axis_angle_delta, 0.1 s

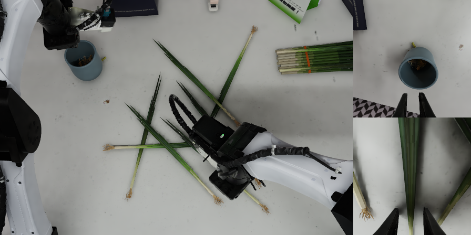R 189 -74 13, -2 -2 -100, 75 -66 0, 29. L 472 295 132, 14 0 -99, -97 -19 -14, 18. Camera 12 -1 876, 35 7 -93, 4 -100 -6

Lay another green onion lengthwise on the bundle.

right position: 0.3 0.4 -0.8; rotation: -0.78 0.46 -0.43 1.2; gripper: 0.5
left position: 0.0 0.0 0.0; gripper: 1.8
